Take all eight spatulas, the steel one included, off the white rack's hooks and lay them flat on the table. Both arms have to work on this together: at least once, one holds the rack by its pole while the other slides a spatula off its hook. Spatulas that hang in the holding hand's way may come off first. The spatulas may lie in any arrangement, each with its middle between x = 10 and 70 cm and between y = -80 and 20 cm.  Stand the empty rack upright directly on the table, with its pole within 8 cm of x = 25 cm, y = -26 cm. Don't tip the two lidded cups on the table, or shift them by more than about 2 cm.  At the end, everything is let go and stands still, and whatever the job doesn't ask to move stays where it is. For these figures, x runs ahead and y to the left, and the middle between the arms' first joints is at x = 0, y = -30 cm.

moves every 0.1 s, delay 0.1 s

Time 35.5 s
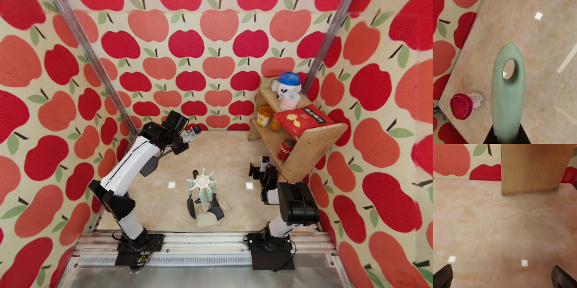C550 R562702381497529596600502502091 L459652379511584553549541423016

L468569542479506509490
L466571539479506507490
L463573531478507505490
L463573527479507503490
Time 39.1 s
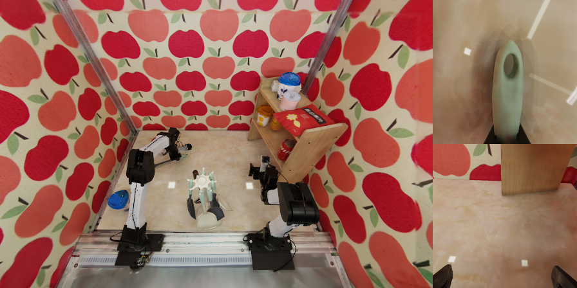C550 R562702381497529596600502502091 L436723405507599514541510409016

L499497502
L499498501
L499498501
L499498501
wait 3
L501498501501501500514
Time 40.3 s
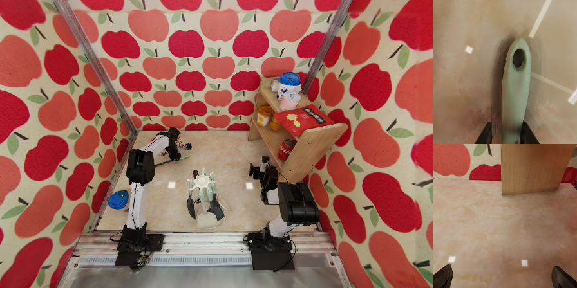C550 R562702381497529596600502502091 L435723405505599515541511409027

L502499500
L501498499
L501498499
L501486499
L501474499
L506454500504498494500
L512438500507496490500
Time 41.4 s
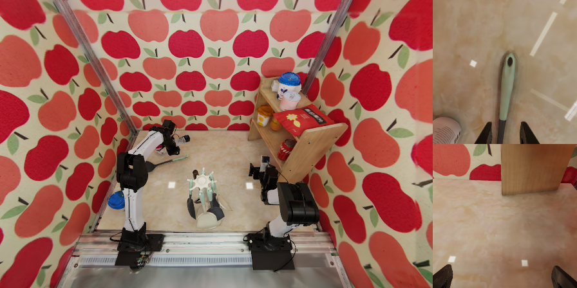C550 R562702381497529596600502502091 L440699402520594526548514413027

L519430484517486460500
L518428481517489459500
L521425473517494458500
L524424465518498458500
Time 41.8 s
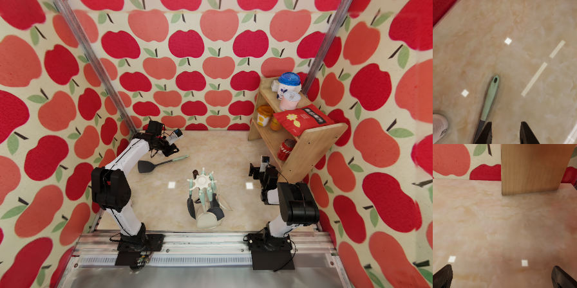C550 R562702381497529596600502502091 L444679392546578544563507423027

L527429455517504459500
L529433449516508461500
L531439444514514465500
L532445439513518468500
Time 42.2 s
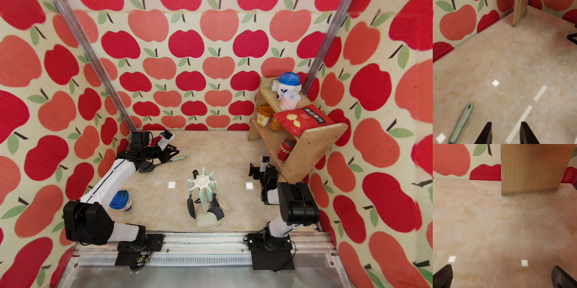C550 R562702381497529596600502502091 L450660374570548553562495422027

L533453433512522472500
L533460427511525476500
L531467422511529479500
L527472419510531482500
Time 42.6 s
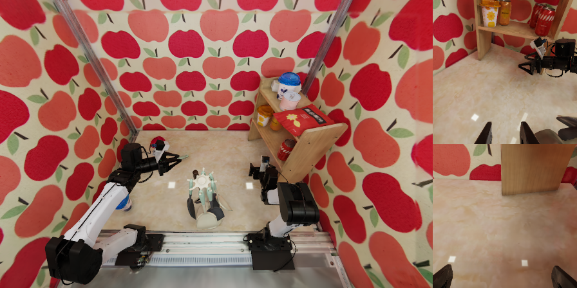C550 R562702381497529596600502502091 L458648352588522541544490411027

L521481422509531485500
L516486425508530488500
L511490438506526491500
L509492448505522493500
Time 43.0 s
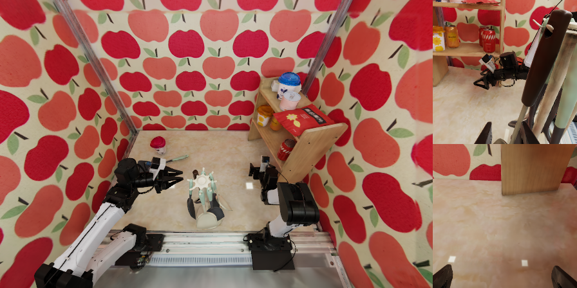C550 R562702381497529596600502502091 L465643328599506514515494401027

L506494464504516495500
L504497475502511496500
L502498488501506498500
L502499495501503499500
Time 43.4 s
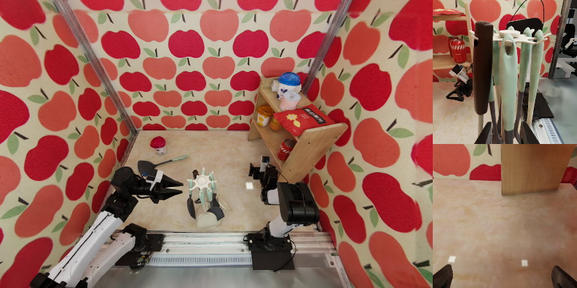C550 R562702381497529596600502502091 L466641315600500498498499400027

hold
hold
hold
hold
L503500501
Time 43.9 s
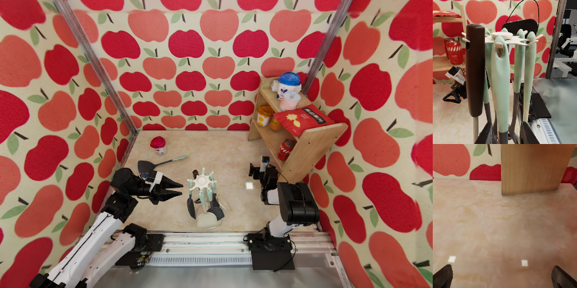C550 R562702381497529596600502502091 L467641314600500497497500400027

L505501501500499499500
L514502502499495500500
L522503504498490500500
L525502506498487500500
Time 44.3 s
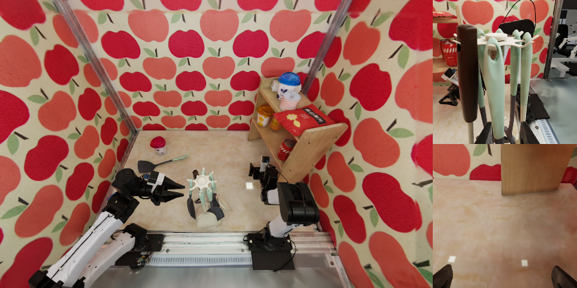C550 R562702381497529596600502502091 L470641312600499494494500400027

L524503512497484500500
L515504516497484500500
L509505517497486501500
L504505516498489501500
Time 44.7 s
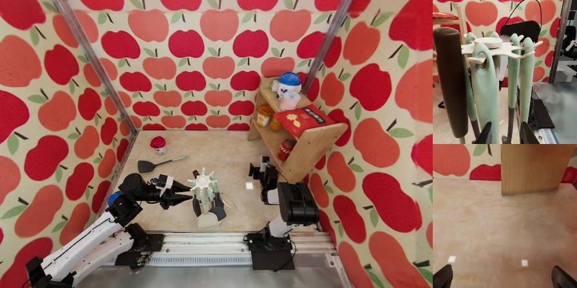C550 R562702381497529596600502502091 L477640311600499501501500400027

L502505512498493501500
L501505509498495501500
L501505507498496501500
L500504505499497501500
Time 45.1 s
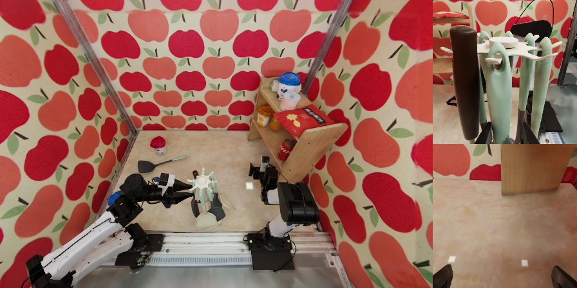C550 R562702381497529596600502502091 L477640313600499507507499400027

L500504505
L500503504
L500503503
L500502502
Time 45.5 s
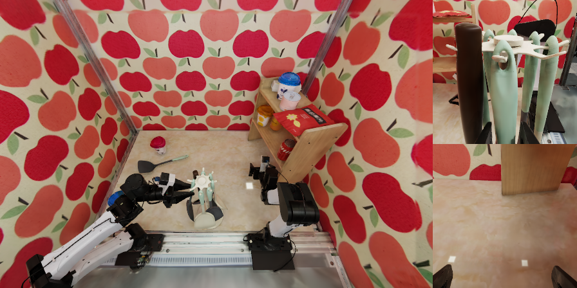C550 R562702381497529596600502502091 L477641314600499509509498400027

hold
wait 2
L501500499
L501500499499500499500
L503500499
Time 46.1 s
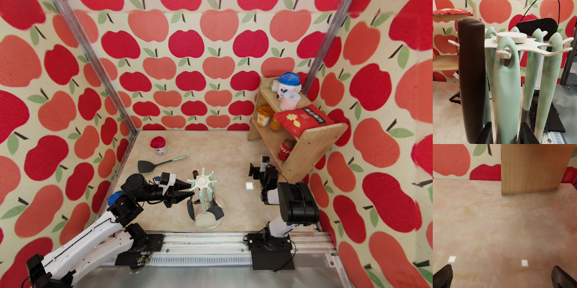C550 R562702381497529596600502502091 L477642315600500509509498400027

L505499499498500499500
L507497498498500499494
L508496499498500499494
L506494500
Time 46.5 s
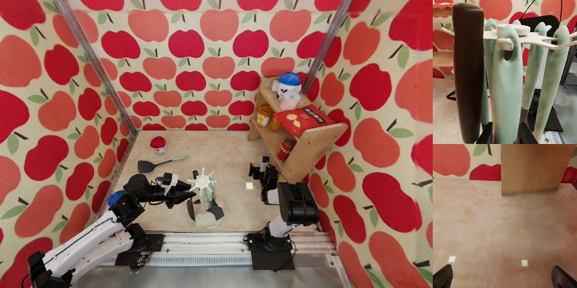C550 R562702381497529596600502502091 L479643314600502509509495401024

L504492501
L501489500502499497500
L501488499502500496500
L500488499502500496478
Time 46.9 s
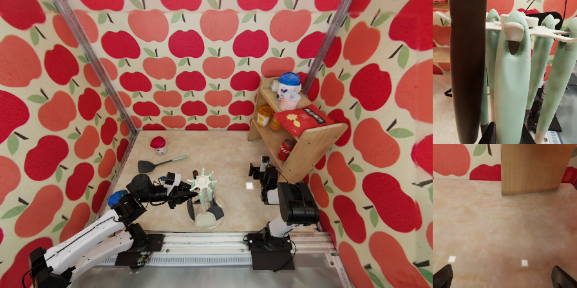C550 R562702381497529596600502502091 L480645315600503509510492401022

L500488499502500497478
L500490499502500497486
L500490499502500497486
L500491500502500497486
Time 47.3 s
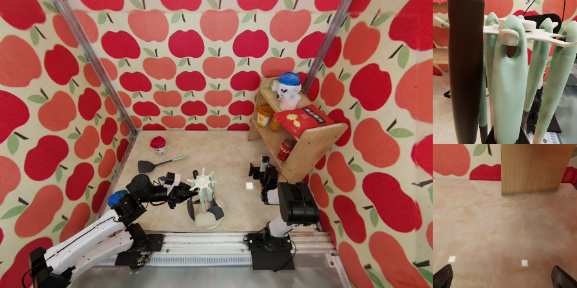C550 R562702381497529596600502502091 L480644314600502509509492401015

L500491500503500498490
L500491500503500498490
L496491500503503499490
L493490500502507501490
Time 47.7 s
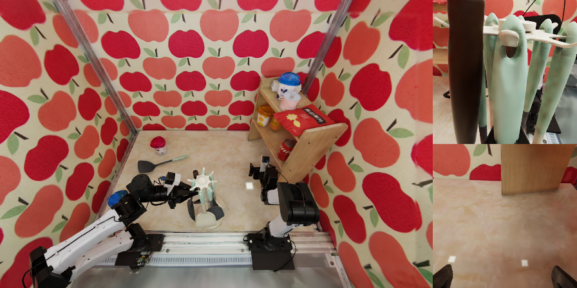C550 R562702381497529596600502502091 L481644314600502509509492401015

L489489499503508504490
L486490499503507506490
L484491497503505508490
L483491496503504509490
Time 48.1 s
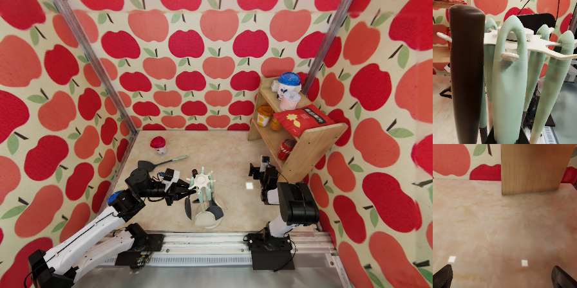C550 R562702381497529596600502502091 L478642315600507503503491400015

L482489496504503509490
L482488496505502508490
L481486495506503507490
L480484494506504506490
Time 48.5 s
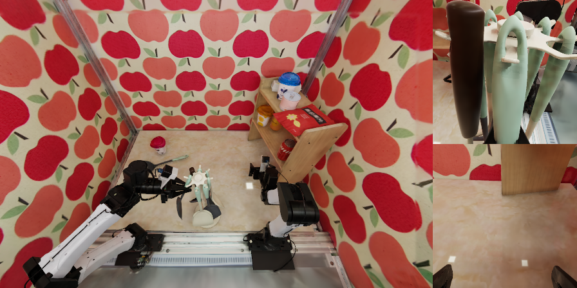C550 R562702381497529596600502502091 L474642317598519504506489401015

L479482492507505504490
L479480490507506502490
L482479487507508500490
L486478485507509498490
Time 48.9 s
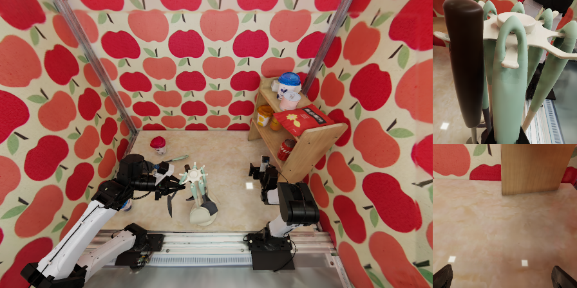C550 R562702381497529596600502502091 L468642320595529508511490401015

L491477483507511496490
L494476481507511494490
L497476481506511492490
L499476481506511491490
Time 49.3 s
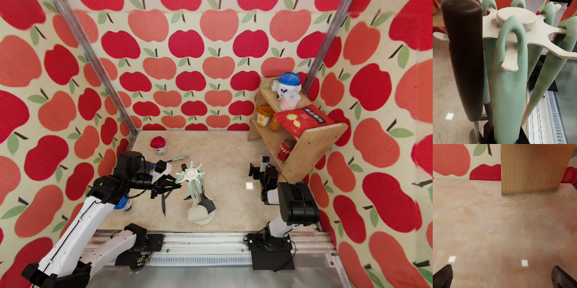C550 R562702381497529596600502502091 L464642320593535508512491401015

L501476481506511490490
L502476481505511490490
L502476482505510490490
L502476482505510490490
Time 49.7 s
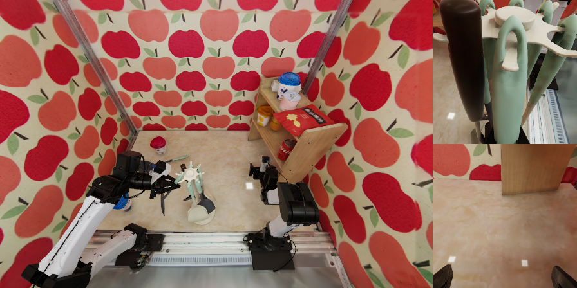C550 R562702381497529596600502502091 L464642320593535508512492401015

L502476482504510490490
L503476482504510490490
L503477483504510490490
L504477484504509490490
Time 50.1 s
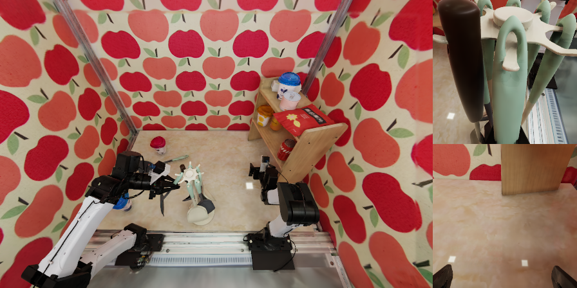C550 R562702381497529596600502502091 L463642319593535508511492401015

L504479487504509491490
L504482489503507492490
L504486492502506494490
L503491495501505495490
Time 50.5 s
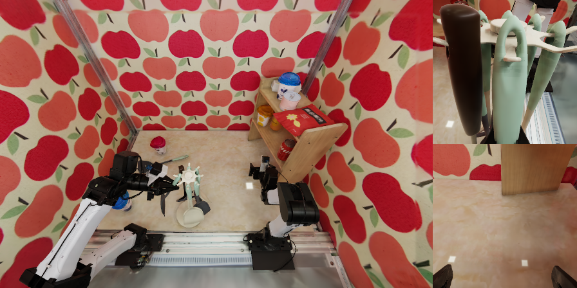C550 R562702381497529596600502502091 L463638317595530505507495400015

L502494497500503497490
L502495499501503498490
L501497501
L499515506495496505490
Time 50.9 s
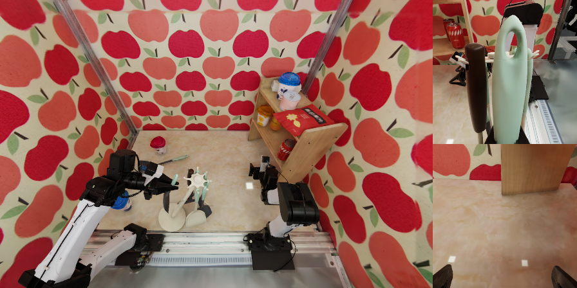C550 R562702381497529596600502502091 L464632314597522499499500400015

L498542515484491512490
L498548518481489514490
L498544517482489514490
L497534513486489512490
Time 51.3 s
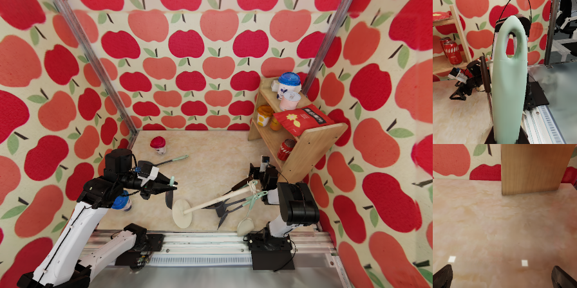C550 R562702381497529596600502502091 L465628312598516495493507400015

L496524509491490510490
L496517506494492508490
L497512504495494506490
L497508503496496505490
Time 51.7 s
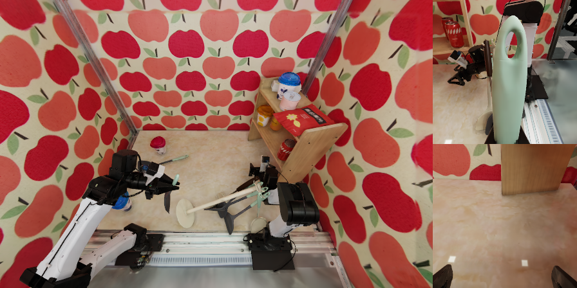C550 R562702381497529596600502502091 L465634315597523499499499400015

L498505502498497503490
hold
hold
L500497500
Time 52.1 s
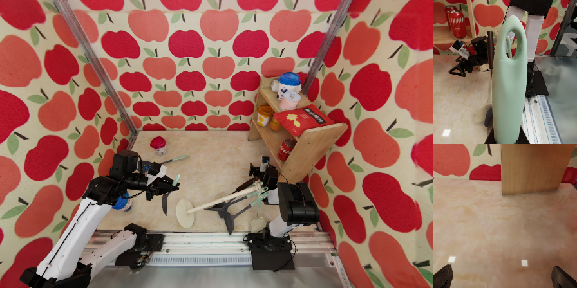C550 R562702381497529596600502502091 L464637316596527501502495400015

L500497499
L501497499
L501499506500499501490
L501501512499497503490
L502507531496493508490
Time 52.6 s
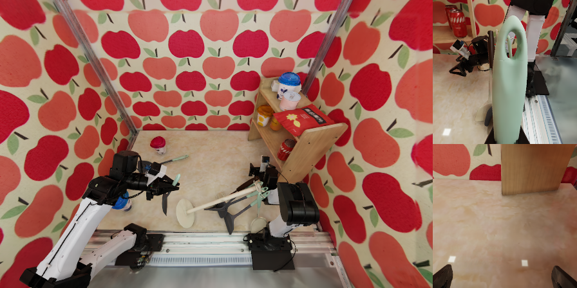C550 R562702381497529596600502502091 L464637316596527502503495400015

L503513547494489512490
L501525565490484518490
L499535573488481523490
L493542575488480526490
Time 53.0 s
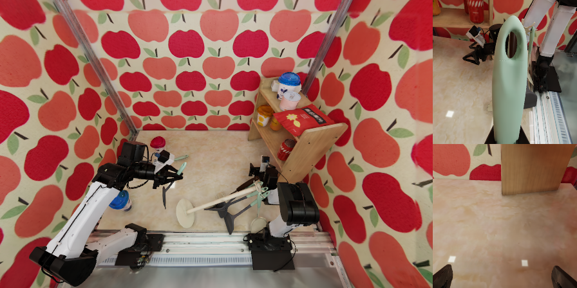C550 R562702381497529596600502502091 L466641331591540509515488402015

L489545573489480527490
L483551569489481528490
L480556566488482530490
L476561562488483531490
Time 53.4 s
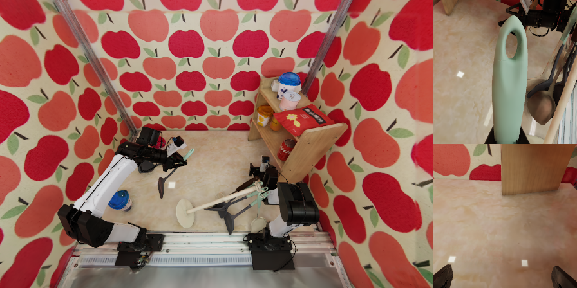C550 R562702381497529596600502502091 L464655355575564518536482409015

L472564558488484531490
L467567552488485532490
L464569548487486533490
L461571541487488534490
